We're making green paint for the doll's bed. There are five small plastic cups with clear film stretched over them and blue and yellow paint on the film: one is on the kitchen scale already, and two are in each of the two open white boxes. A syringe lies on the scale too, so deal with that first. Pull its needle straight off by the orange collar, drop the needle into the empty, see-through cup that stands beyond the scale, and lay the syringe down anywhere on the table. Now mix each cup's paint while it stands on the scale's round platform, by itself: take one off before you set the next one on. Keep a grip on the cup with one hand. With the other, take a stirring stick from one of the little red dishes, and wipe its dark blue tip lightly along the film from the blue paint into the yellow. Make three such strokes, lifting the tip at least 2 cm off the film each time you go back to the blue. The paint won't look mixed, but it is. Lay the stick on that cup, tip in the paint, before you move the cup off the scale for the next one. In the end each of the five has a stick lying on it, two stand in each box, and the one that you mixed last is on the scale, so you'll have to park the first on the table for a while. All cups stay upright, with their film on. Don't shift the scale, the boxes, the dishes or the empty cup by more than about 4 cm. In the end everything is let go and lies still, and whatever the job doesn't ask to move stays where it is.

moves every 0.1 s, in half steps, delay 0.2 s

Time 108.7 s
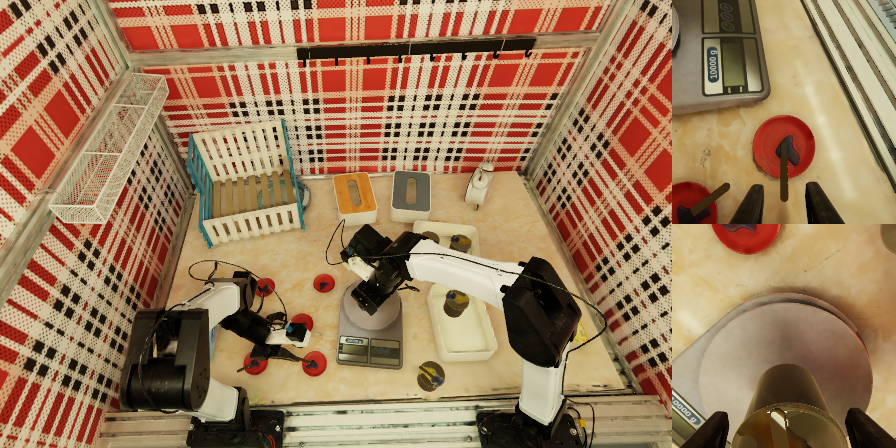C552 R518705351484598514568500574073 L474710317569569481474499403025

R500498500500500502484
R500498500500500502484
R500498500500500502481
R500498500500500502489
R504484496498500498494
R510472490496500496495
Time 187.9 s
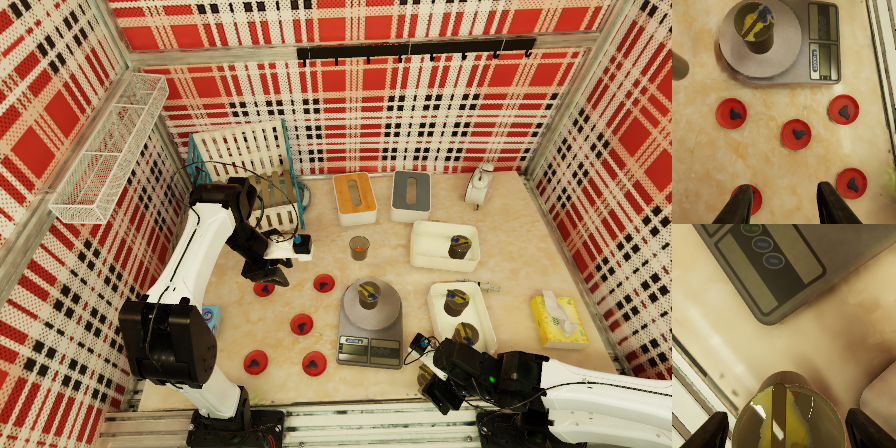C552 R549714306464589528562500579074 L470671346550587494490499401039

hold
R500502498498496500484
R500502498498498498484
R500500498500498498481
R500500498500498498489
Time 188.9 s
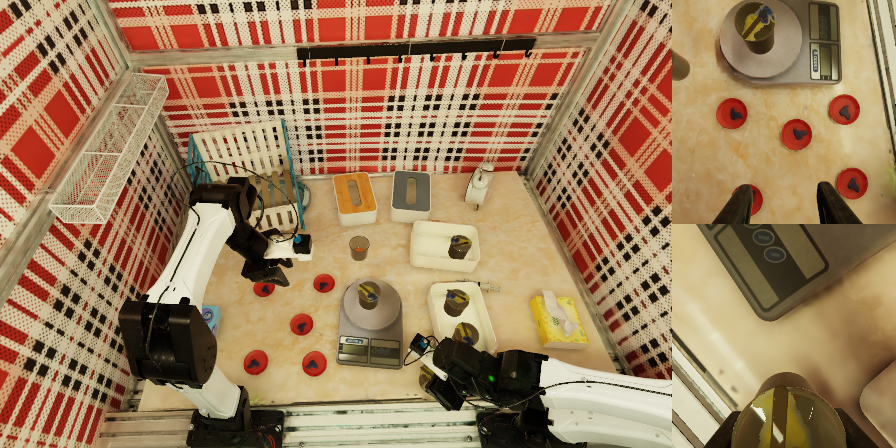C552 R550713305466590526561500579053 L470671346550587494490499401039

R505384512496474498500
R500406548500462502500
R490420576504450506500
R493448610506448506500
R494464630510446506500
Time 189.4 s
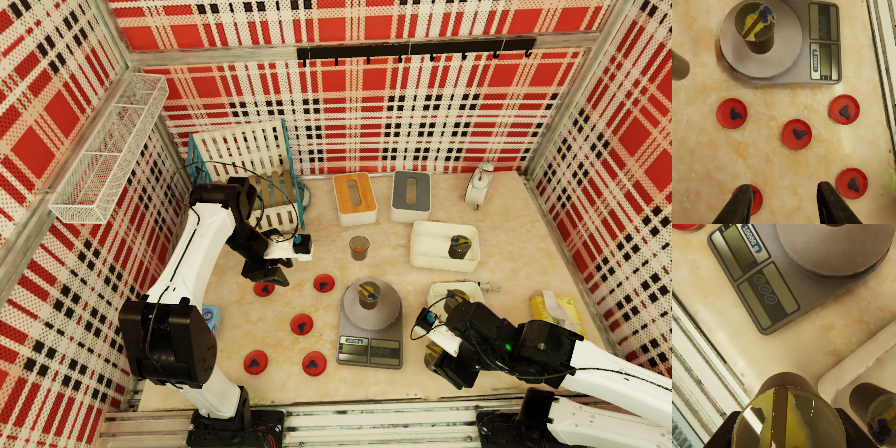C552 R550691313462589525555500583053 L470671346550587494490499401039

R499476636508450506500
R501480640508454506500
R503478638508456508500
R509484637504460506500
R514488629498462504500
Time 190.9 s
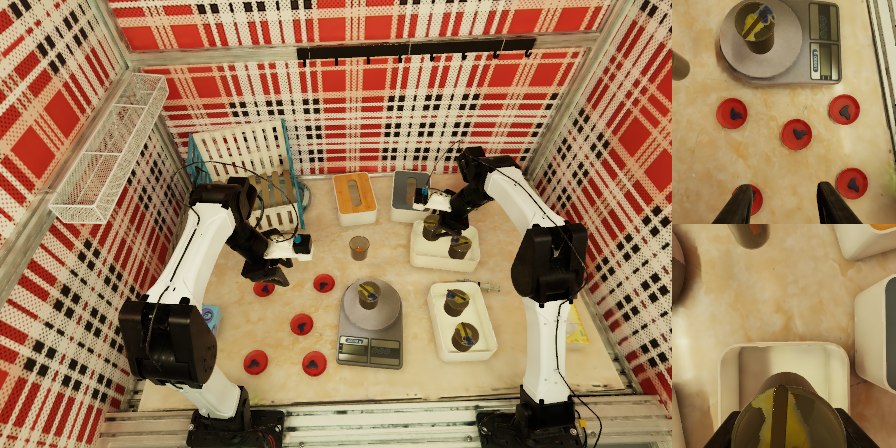C552 R560696397456590508513498599053 L470671346550587494490499401040

R492576496496500504500
R492546492492500504500
R495534482490500504500
R495524482488500503500
R495520482488500503500
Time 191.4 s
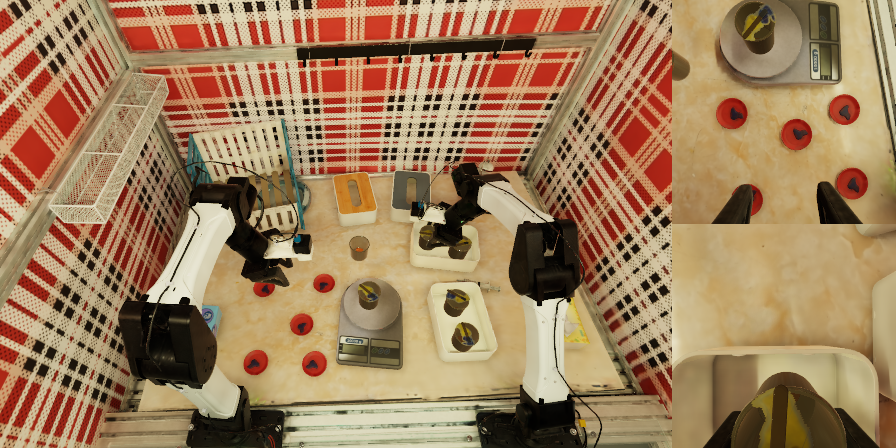C552 R560709399456589509513496599053 L470671346550587494490499401040

R495514486490500504500
R495512486490500504500
R495512486490500504500
R495512486490500504500
R495510486492500504500
R497506488494502504500
R496502492
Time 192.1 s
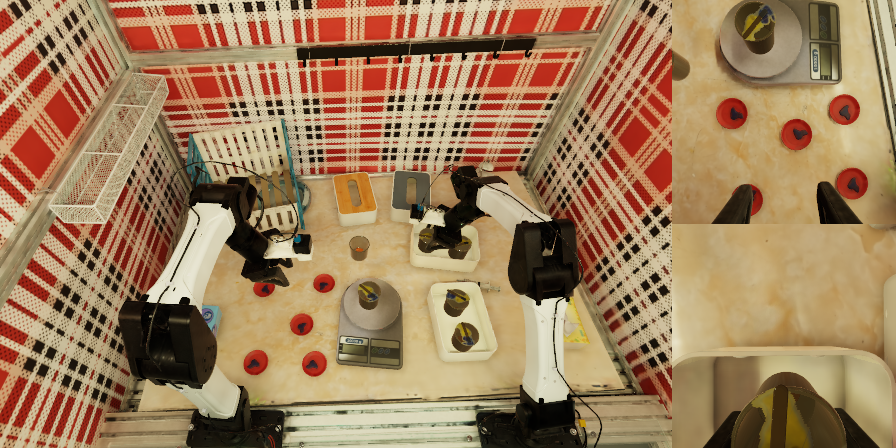C552 R560711398456589507513499599053 L470671346550587494490499401040

R498502494
hold
hold
hold
hold
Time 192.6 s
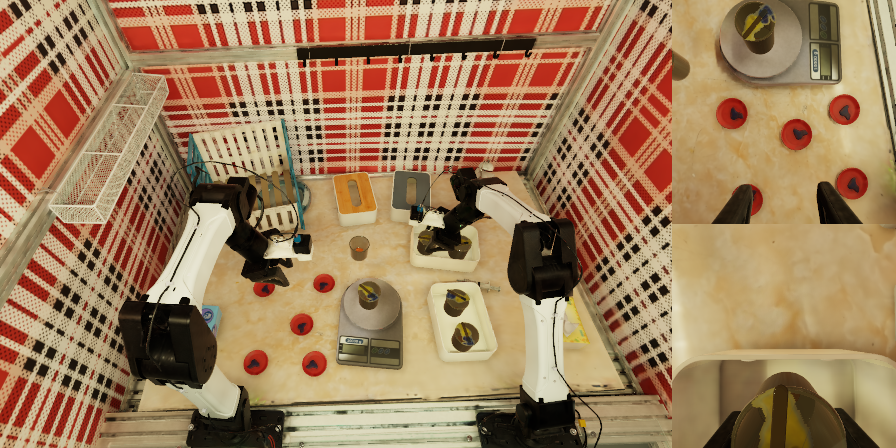C552 R560712397454589505513501599053 L470671346550587494490499401040

R500502502
R500508506
R500512506
R500516504
R500516504502498500514
R500514502
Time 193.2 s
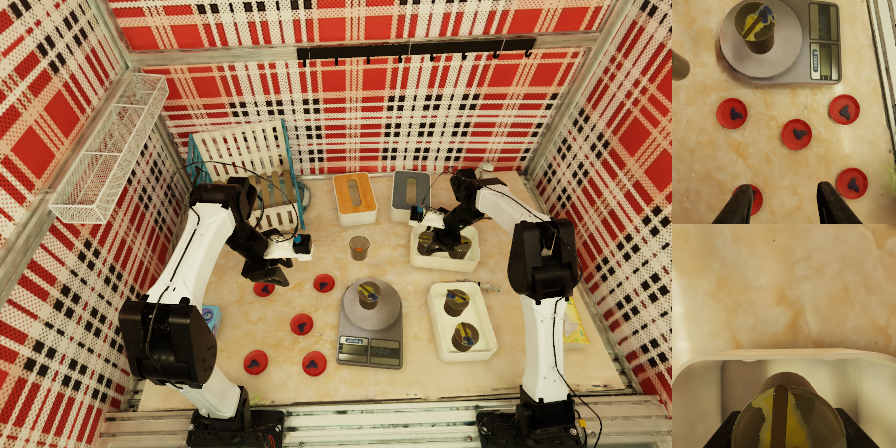C552 R560713396454589505514502599053 L470671346550587494490499401040

R500508506502498500505
R500506506
R500504506502500500507
R500504506502498500509
R500498504502498500505
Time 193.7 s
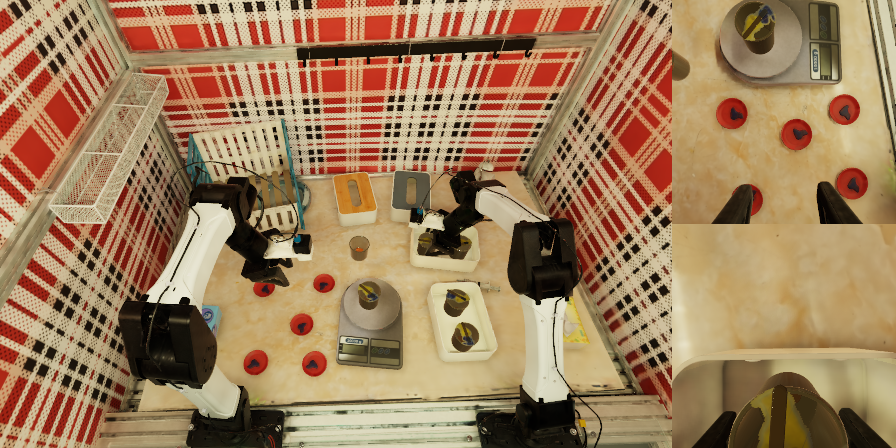C552 R560714395454589504514503599064 L470671346550587494490499401040

R500494504
R502476500500500498500
R502460494498500498500
R504420494494518498500
R508384492492538498500
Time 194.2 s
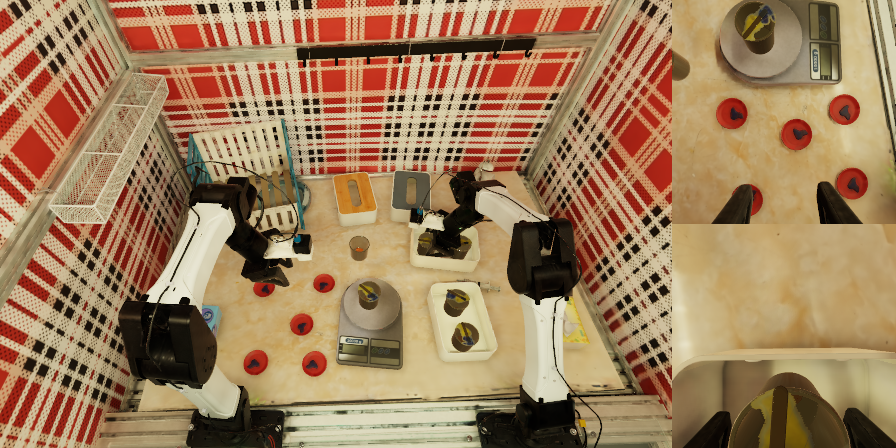C552 R560714395454589503514503599071 L470671346550587494490499401040

R516364493500558498500
R526348495510572496500
R539376480518570497500
R549418470522564497500
R546476458512544497500
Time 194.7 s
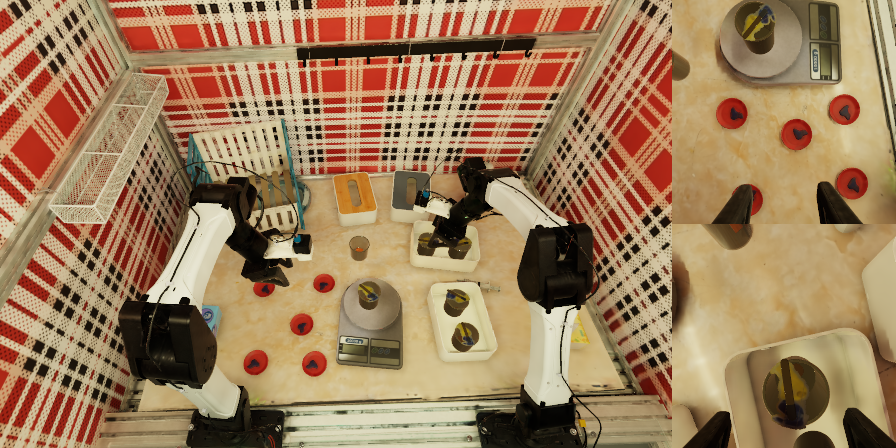C552 R561697393456589512538506592071 L470671346550587494490499401040

R536504464506526494500
R523500489508512494500
R512488503510506496500
R509472514514504497500
R509470514514504497500
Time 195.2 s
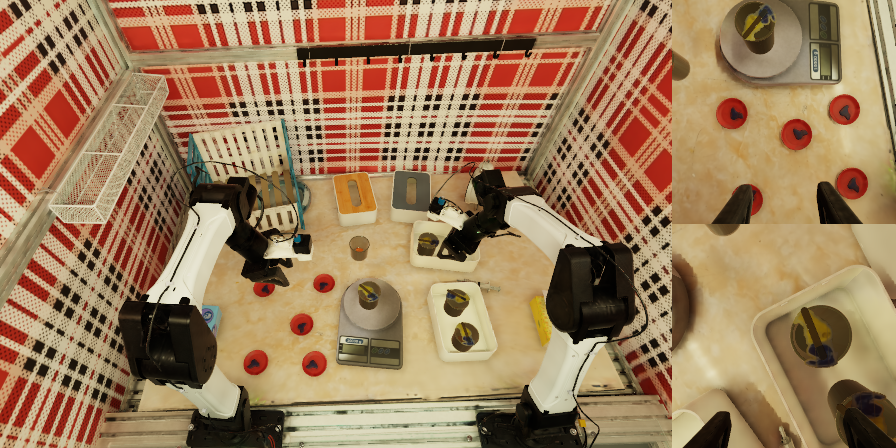C552 R567697382460590518555508583071 L470671346550587494490499401040

R510470510512504497500
R510472510512504497500
R508474508510504496500
R506484504506504496500
R504496502
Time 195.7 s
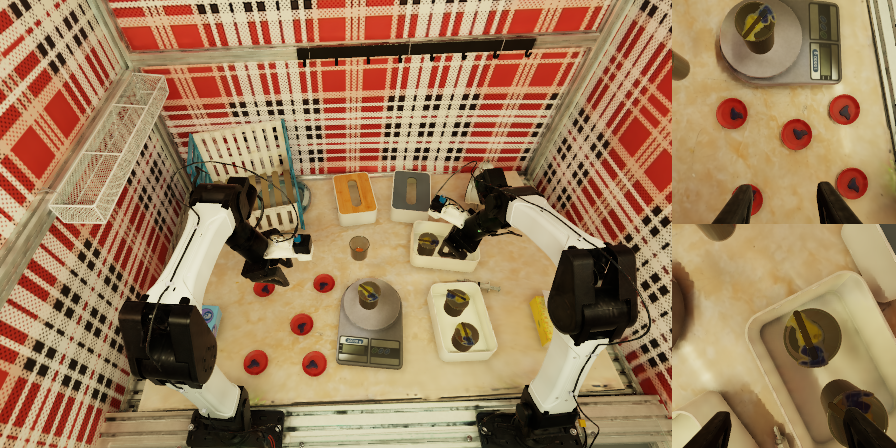C552 R567694383461589522556504583071 L470671346550587494490499401040

hold
R500504498
R498504498
R498504498
R498504498
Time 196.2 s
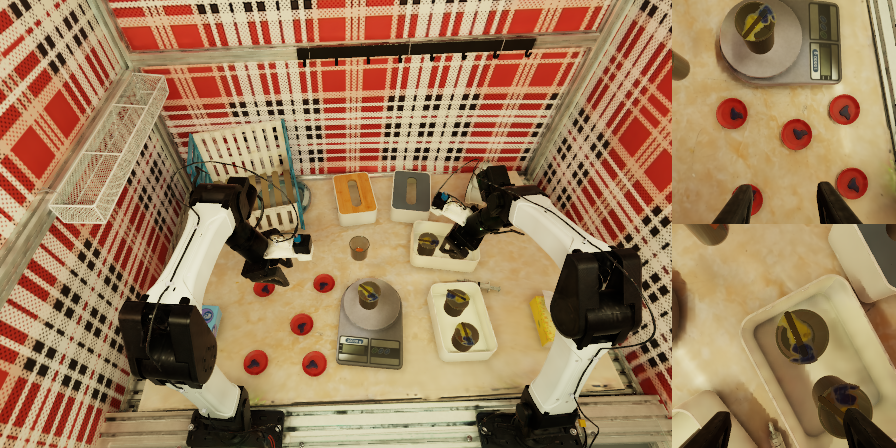C552 R568692384463589525558501582071 L470671346550587494490499401040

R498504498
R498502498
hold
hold
hold
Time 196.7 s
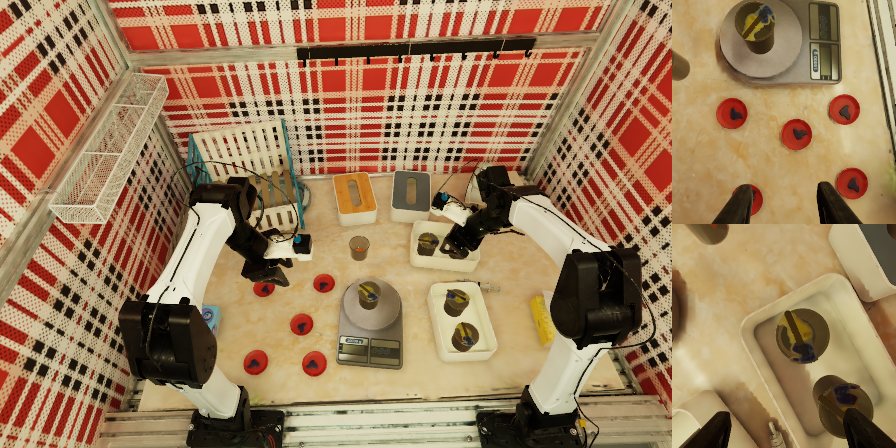C552 R568693384463589525558501582071 L470671346550587494490499401040

hold
hold
hold
hold
hold
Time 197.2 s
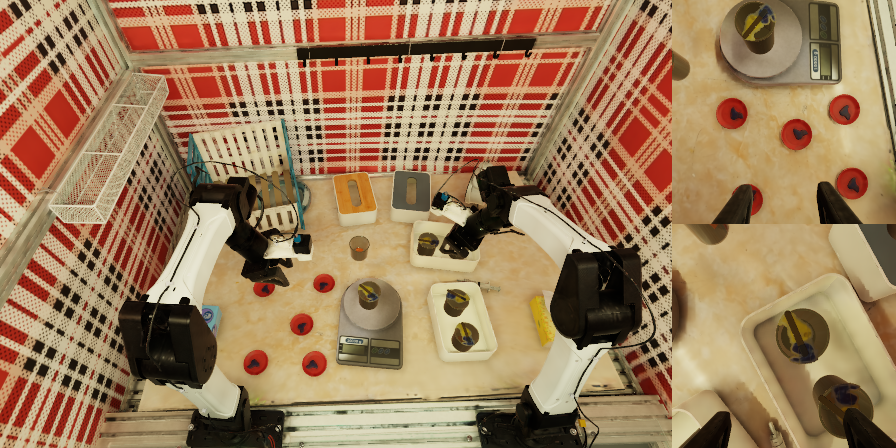C552 R568693384463589525558501582071 L470671346550587494490499401040

done
